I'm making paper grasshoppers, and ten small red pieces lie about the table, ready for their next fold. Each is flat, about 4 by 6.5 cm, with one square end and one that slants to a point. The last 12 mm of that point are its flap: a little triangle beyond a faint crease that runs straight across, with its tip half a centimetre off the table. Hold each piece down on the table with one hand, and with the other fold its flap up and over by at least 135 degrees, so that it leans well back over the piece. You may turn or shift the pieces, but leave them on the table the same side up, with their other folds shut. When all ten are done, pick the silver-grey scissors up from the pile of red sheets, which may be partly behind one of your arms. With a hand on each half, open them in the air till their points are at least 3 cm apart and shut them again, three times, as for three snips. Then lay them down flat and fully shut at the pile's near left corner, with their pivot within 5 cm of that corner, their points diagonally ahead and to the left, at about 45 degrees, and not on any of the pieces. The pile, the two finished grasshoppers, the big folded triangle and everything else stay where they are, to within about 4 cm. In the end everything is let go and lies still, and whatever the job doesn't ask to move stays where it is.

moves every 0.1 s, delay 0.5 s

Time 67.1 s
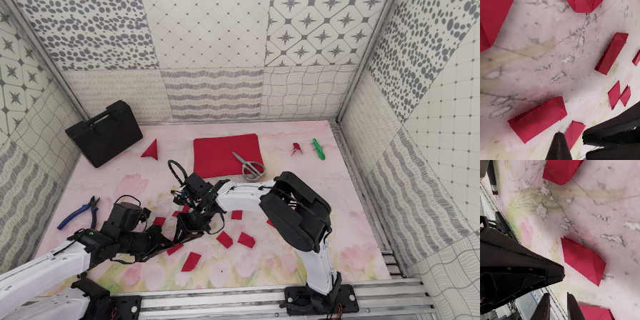C552 R452686316437566460557575534015 L447691316559578522572437529000

R520497481505491494495 L509492465499488503512
R524501479506489492500 L506500461496482504500
R526509477507489490500 L500512461493477507500
R522513479505490490500 L492517476492476508500
R520516481505491491500 L491517486495475508500
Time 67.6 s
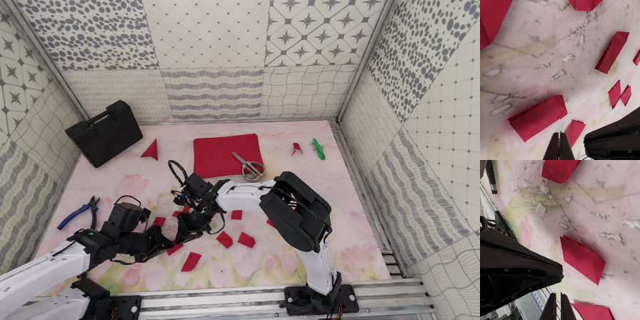C552 R452686315437567459557575534002 L448690314559578523572437528009

R517517484504492492500 L492516494498475506500
R516518485504493492500 L496514491499479505500
R513515487503495494500 L495511497500483503500
R511516490503496495500 L494511508501485501500
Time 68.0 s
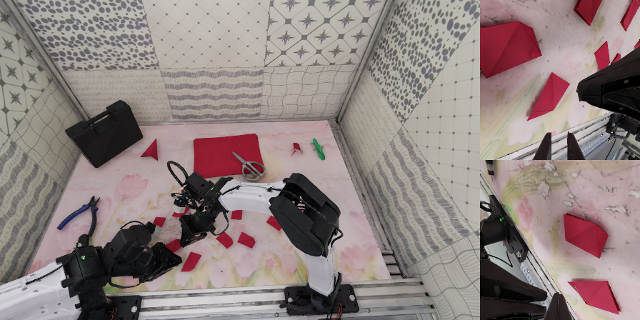C552 R457683311443571458557571542000 L456685299560577523572436528015

R509517492502497496500 L495512512502488500500
R507516494502498497500 L496515511502492500500
R506516495502498497500 L496516510502493500500
R505515495502498497500 L497511509502494500500
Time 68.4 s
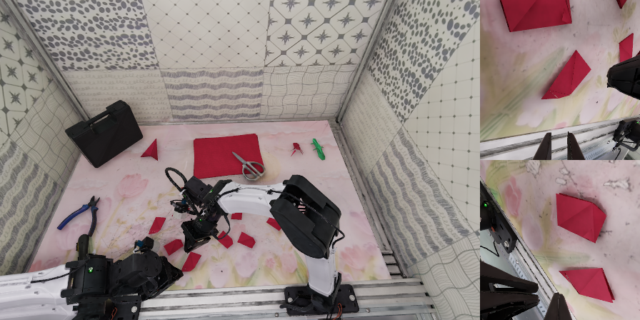C552 R460685308449574457557567548000 L457688292551582527571442540015

R504516496502498497500 L498509509502495499500
R504518495502498497500 L498510510502495499500
R505520495501498497500 L497512509501496500500
R505520494501498497500 L497511507501497500500
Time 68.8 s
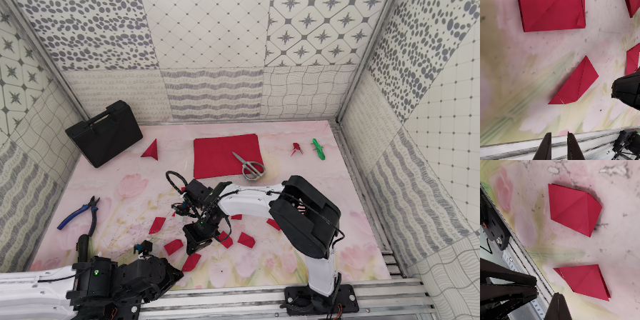C552 R462687307451575456558566549000 L456691293549582530569443544015

R505520494501498496500 L498509505
R505519494501498496500 L498507503
R505519494500498496500 L497507502
R506519494500498496500 L496507502
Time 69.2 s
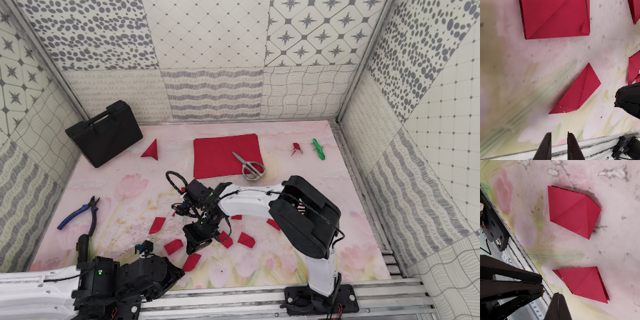C552 R461687308450575457557566549000 L457693295548582531568442546015

R506519494500498496500 L495507502
R506519493500498496500 L495506501
R506519493500498495500 L497503501
R506516494500499496500
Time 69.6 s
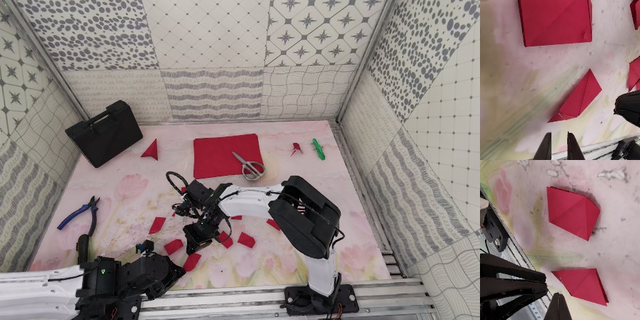C552 R461687308450575458556566550000 L457694296549581532567442547015

R503510497
R502504500
hold
hold
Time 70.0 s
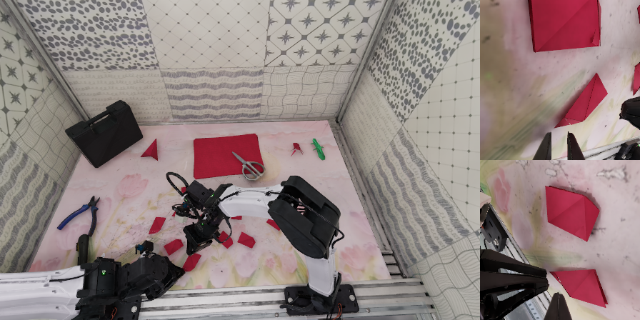C552 R462689307450576457557566550000 L456696296548582532567442547015

hold
hold
hold
R499501500 L498503501
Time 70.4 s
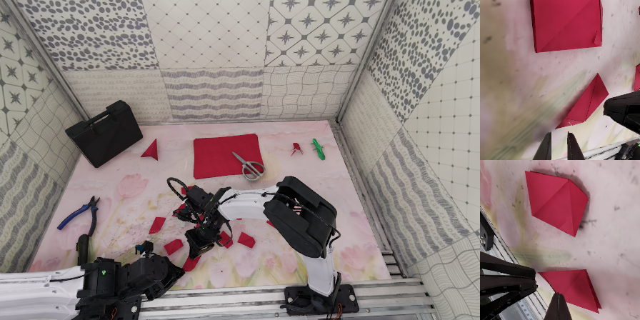C552 R463692306453577457558564551000 L456696296548582532567442547015

R499502500 L497506502500499502500
R499503500 L498506503
R499504500 L502503505
R500504499 L504502505
R500504499 L504501505
R500505499 L504501503
R500506499 L504501502
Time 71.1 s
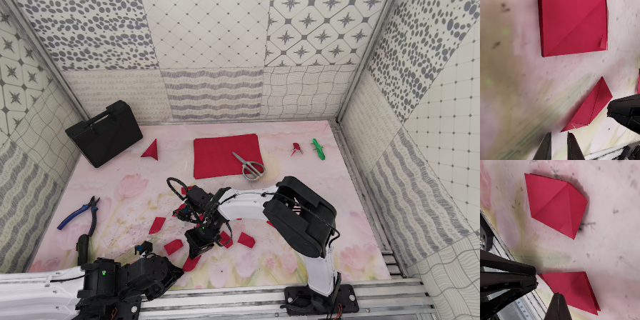C552 R463693306453577457558564551000 L455697296547582533567443547015

R500507499 L503501499
R501507498 L503501498498502500500
R509517498500501494500 L503498497
R517527498500502489500 L504496498498502499500
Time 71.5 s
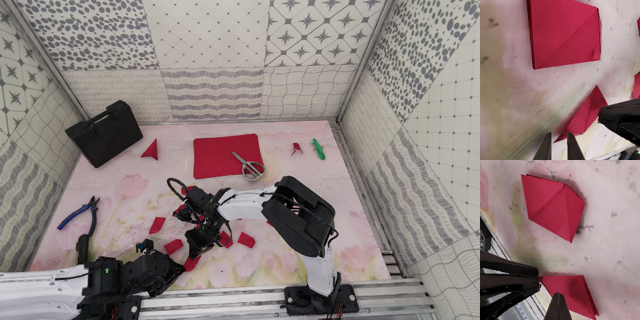C552 R462694306453577457558564551000 L456697299547581535566442548015

R520528497500502487500 L508491500500502498500
R523530495500502485500 L511486503501501496500
R522528495499502486500 L515481506501501495500
R520526495499502487500 L518476508502500494500
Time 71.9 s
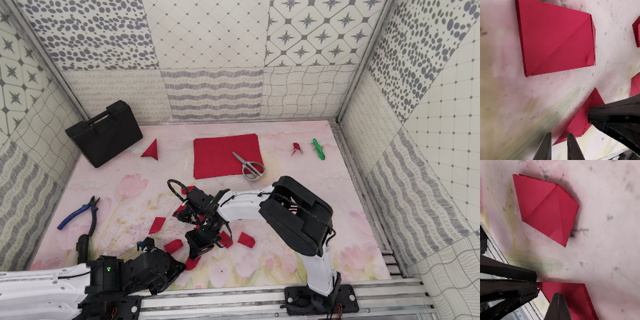C552 R463696306453577457558563551000 L457697300547581536566441547015

R520527494499502487500 L520475511503500493500
R521528493499501486500 L522473513504500491500
R520526493499501487500 L519477512503500493500
R519525494499501488500 L516479509502501494500
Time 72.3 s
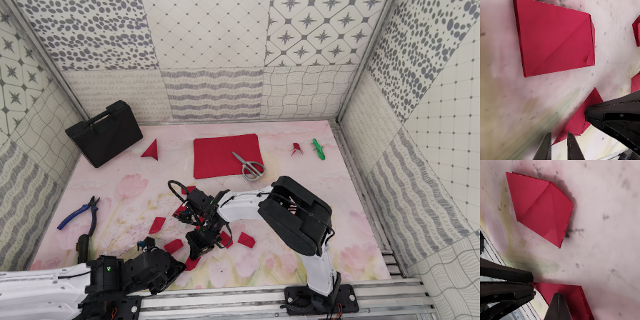C552 R463696306453577457558563551000 L457697300547581535566442547015

R519525496500502488500 L508485501499502498500
R519524498500502488500 L499491493496503502500
R518524498500502488500 L494497487497503503500
R517523498500502489500 L492500485498503503500
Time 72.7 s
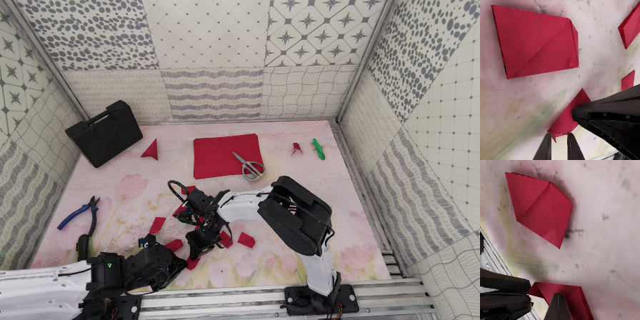C552 R463696306453577457558563551000 L458694302547580536565440547015

R517522498500502489500 L492502486499502502500
R517522498500502489500 L490505488500500503500
R517522498500502489500 L489507490500499503500
R516521498500502490500 L492505493499499503500
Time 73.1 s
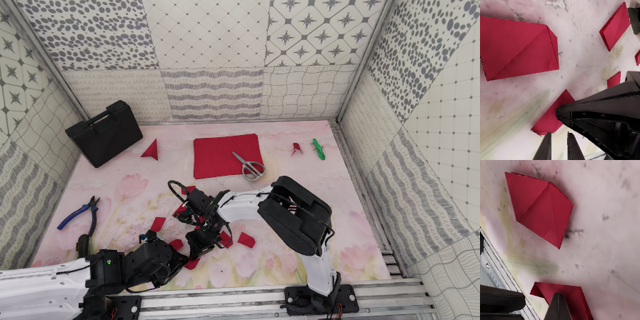C552 R463696306453577457558563551000 L459691303548580537565440547015

R515520498500502490500 L495503496
R514519498500502491500 L498505497497498501485
R514518498500502491500 L500507497496499500485
R514518498500502491500 L501508496495499500500
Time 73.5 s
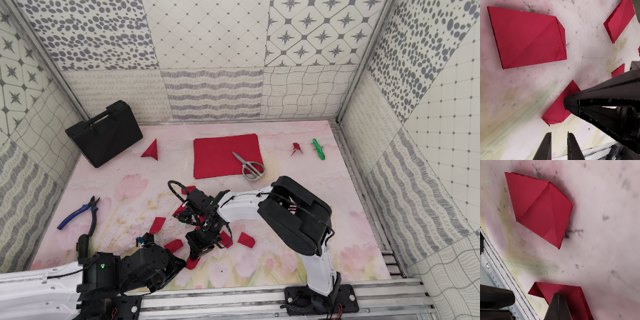C552 R463696306453577457558563551000 L457691300548580536567440544015

R514518498500502491500 L502506496495500499500
R514518498500502491500 L504502496496500498500
R514518498500502491500 L504500496497500498500
R514518498500502491500 L504499496497500498500
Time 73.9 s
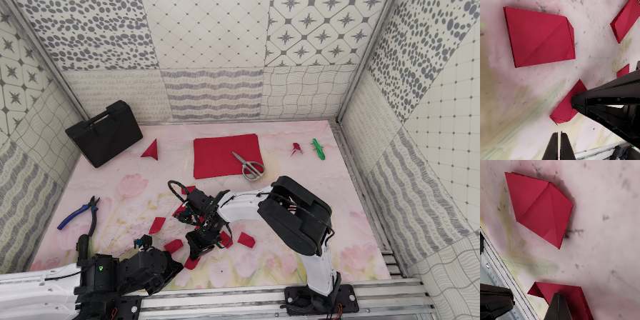C552 R463696306453577457558563551000 L456692299547580537567441544002

R514518498500502491500 L503500496497500498500
R514518498500502491500 L503500496497500498500
R514518498500502491500 L503500496497500498500
R514518498500502491500 L502500497
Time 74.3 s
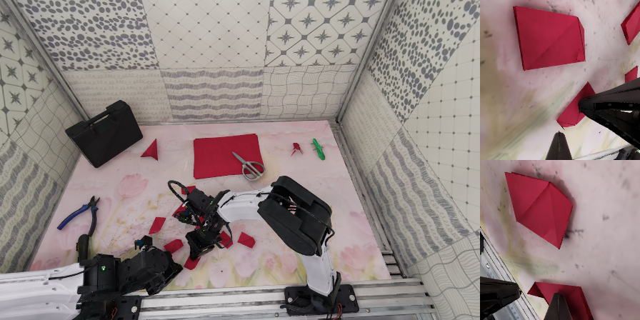C552 R463696306453577457558563551000 L456694299546582536568442546000

R514518498500502491500 L501500498
R514518498500502491500
R514518498500502491500
R514518498500502491500
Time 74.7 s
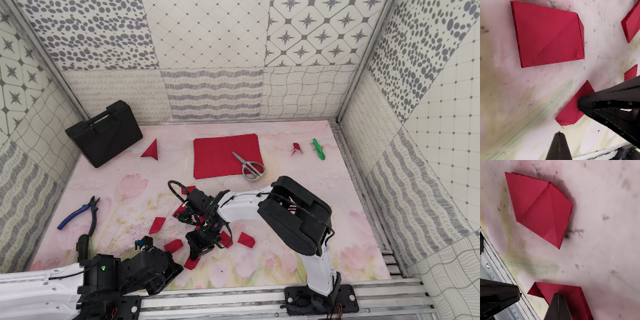C552 R463696306453577457558563551000 L456693299547581535567442546000

R514518498500502491500
R517521497500502489500 L502502504
R520525497500502487500 L504505508
R522527496500502486500 L505505510
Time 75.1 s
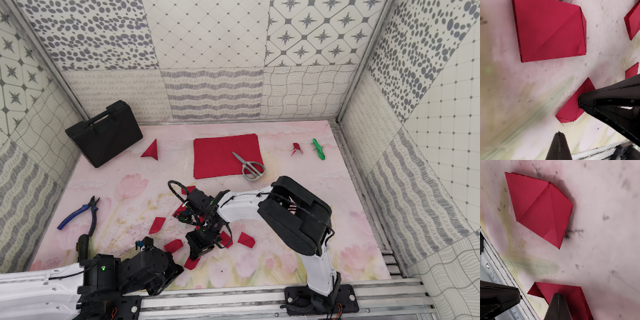C552 R463696306453577457558563551000 L457693298548581533566442547000

R523528496500502485500 L506503510
R521527496500502486500 L506500508502502499500
R520525496500502487500 L507499508503502498500
R521526495500502487500 L507499508503502498500
R522528495499502486500 L506500508502502498500
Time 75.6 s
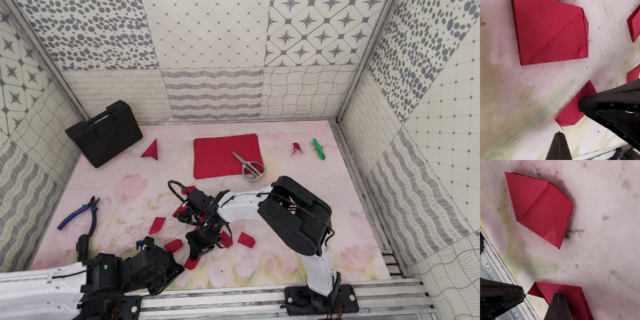C552 R463696306453577457558563551000 L457695299547582533566443549000

R521526495499502487500 L505501507502502499500
R520525495499502487500 L503503505
R521526495499502487500 L502505504502501501500
R522527495499502486500 L500507504501501501500
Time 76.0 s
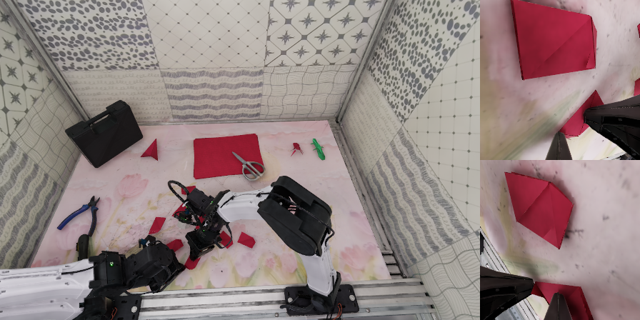C552 R463696306453577457558563551000 L457697301545584532567445550000

R521526495499502487500 L500507504
R520525496500502487500 L500507503
R515520497500502490500 L504496506503501500500
R511515498500502493500 L507485508504501498500
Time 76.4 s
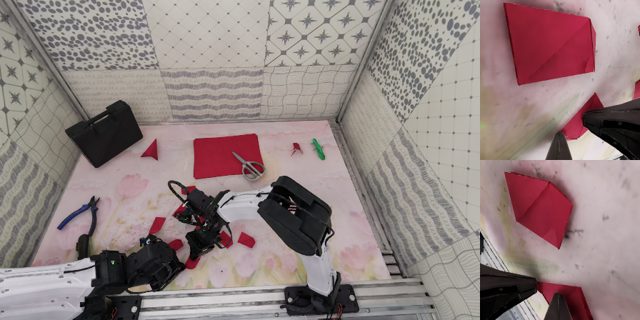C552 R463697306453577457558563551000 L457697301545584531567445550000

R511515498500502493500 L507485508504501498500
R505493498499501496500 L508474508504500498516
R499471498499500500500 L508464507504500498516
R499472499 L505468506503500499512
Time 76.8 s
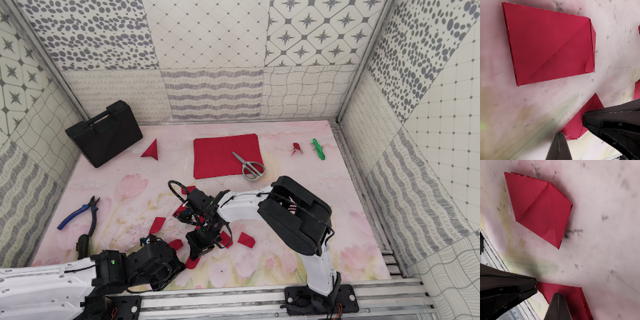C552 R463697306453577457558563551000 L457697301546584531567445550000

R498474500 L500481504
R498480501 L494497502501500504500
R498484501 L494501501501500504500
R497485501 L497499502502500503500
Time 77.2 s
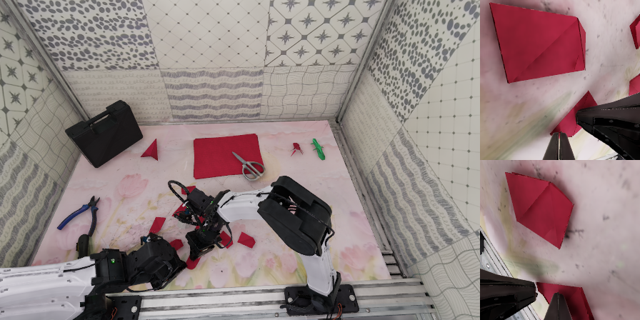C552 R463696306453577457558563551000 L459694302547583531567444549009

R496484501501501503500 L498498502
R496486502501501503500 L498497503
R496489501 L500496503
R498495501 L501496502
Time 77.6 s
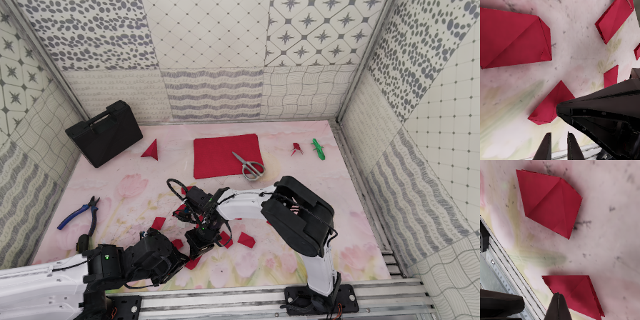C552 R463694306455578457559563550000 L460688303548581532566442548015

L501497501
R501501499
hold
hold
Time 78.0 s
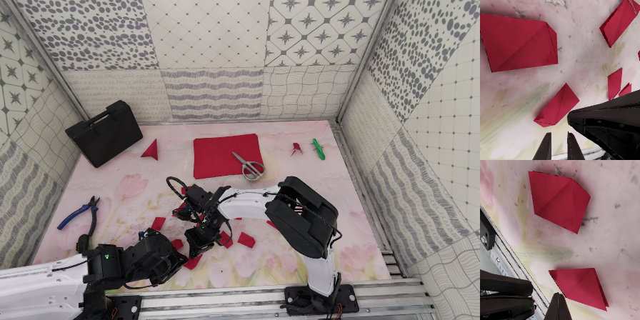C552 R463690306453577457559563551000 L459689303546583533567444549015

hold
R491497508500501500500 L491496506500497498500
R482493518500503500500 L480494513501494498500
R472491527500505500500 L470494518502492497500
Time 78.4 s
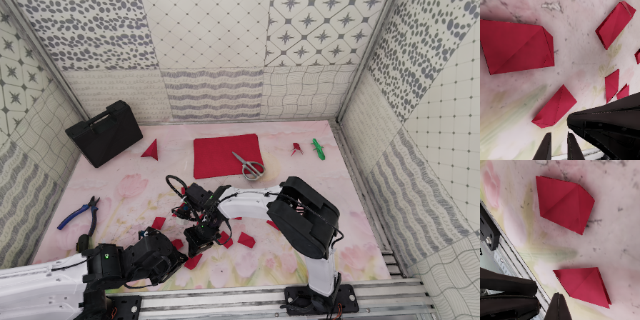C552 R463690306453577458559563550000 L459688304546582534567443548015

R471497531499507498500 L463499518501491499500
R474503531497508496500 L460507514499493501500
R476508532497508495500 L460513511497494502500
R475510534497509495500 L462516510497495501500
R476512535498509495500 L465517509497496500500
